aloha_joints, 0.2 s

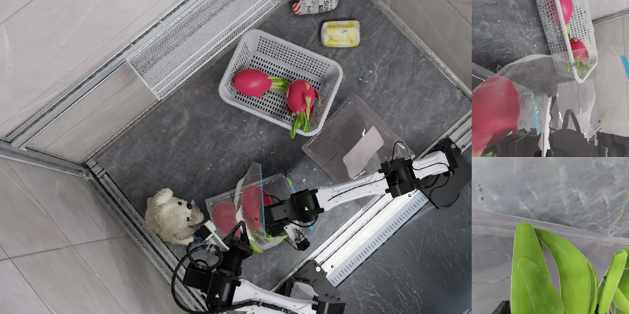R joints 67 145 124 -48 -14 -108, 195 236 29, -8 42 -90, 10 91 41, 56. L joints 34 82 70 -82 60 26, 270 313 240, 45 -74 -50, -5 -59 81, 2. Camera 305 304 1351, 11 -9 -99, -65 -76 0
[0.600, 1.439, 1.225, -1.438, 1.044, 0.455, 0.02, 1.161, 2.525, 2.160, -0.834, -0.240, -1.888, 0.60]

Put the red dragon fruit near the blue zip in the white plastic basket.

[0.600, 1.439, 1.225, -1.438, 1.044, 0.455, 0.00, 1.173, 2.550, 2.180, -0.813, -0.237, -1.886, 0.60]
